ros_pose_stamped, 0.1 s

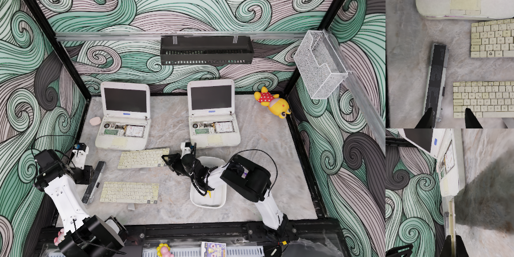R 315 136 71, 55 78 -29, -11 -28 -95, 5. L 220 423 158, 47 -4 -88, -8 -100 0, 33. Camera -111 33 987, 53 -3 -84, -3 -100 1
right_pose: {position: {x: 0.3148, y: 0.1359, z: 0.0708}, orientation: {x: -0.775, y: 0.214, z: -0.201, w: 0.560}}
right_gripper: {position: 0.0046}
left_pose: {position: {x: 0.2197, y: 0.4232, z: 0.1581}, orientation: {x: 0.970, y: -0.037, z: 0.240, w: 0.011}}
left_gripper: {position: 0.0334}

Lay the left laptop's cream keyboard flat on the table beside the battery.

right_pose: {position: {x: 0.3104, y: 0.1311, z: 0.0540}, orientation: {x: -0.807, y: 0.214, z: -0.203, w: 0.512}}
right_gripper: {position: 0.0175}
left_pose: {position: {x: 0.2196, y: 0.4230, z: 0.1580}, orientation: {x: 0.970, y: -0.037, z: 0.240, w: 0.011}}
left_gripper: {position: 0.0341}
